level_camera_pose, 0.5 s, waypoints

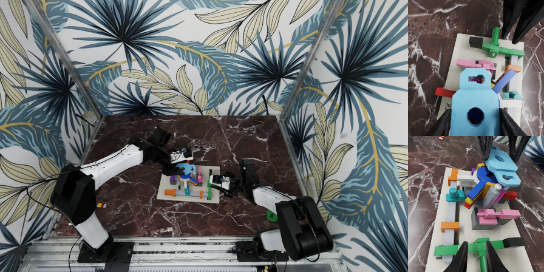R 50 810 365, -84 48 27, 15 -27 95, 22. L -89 765 421, 60 80 6, 11 -1 -99, 54. Camera 890, 1 79 62, 100 -1 0
R513703341416548527515473595022 L478691355560580506511499401054

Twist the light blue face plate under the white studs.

R513703341416548527515473595023 L480691353563577505508500400041
